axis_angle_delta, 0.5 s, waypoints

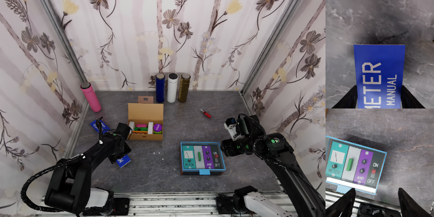R 203 -252 210, 39 10 -91, 25 -97 0, 68. L 238 279 42, 17 15 -97, 63 -77 -1, 63. Camera -116 62 882, 62 -2 -78, -1 -100 1

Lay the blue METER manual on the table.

right position: 0.0 0.0 0.0; rotation: 0.23 -0.93 -0.30 0.1; gripper: 6.8
left position: 0.0 0.2 0.2; rotation: 0.54 -0.62 0.56 1.5; gripper: 5.7
